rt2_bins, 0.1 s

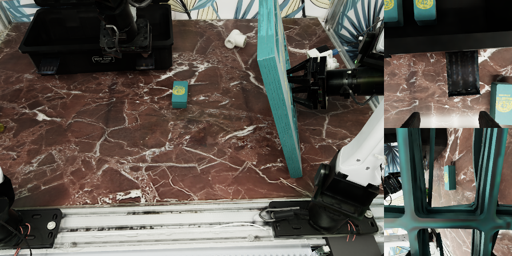R 269 -269 119, 36 86 -37, -4 -38 -92, 50. L 381 81 134, 43 -2 -90, -2 -100 2, 60. Camera -201 -38 563, 62 -3 -78, -4 -100 1

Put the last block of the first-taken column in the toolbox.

0 128 128 128 128 128 128 236 127 121 126 128 128 126 85
